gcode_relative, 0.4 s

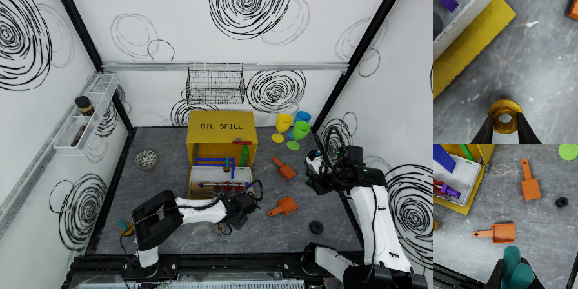R 244 -313 230, 43 16 -89, 35 -94 0, 21. L 180 -39 39, 24 -25 -94, -71 -70 0, 26. Camera -119 63 901, 64 -2 -77, -1 -100 1

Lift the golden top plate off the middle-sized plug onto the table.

T1 G91 G1 X0.0 Y0.0 Z0.0 A0.0 B0.0 C0.0 S8.7
T2 G91 G1 X-1.1 Y2.3 Z-10.9 A0.8 B0.2 C0.0 S12.6
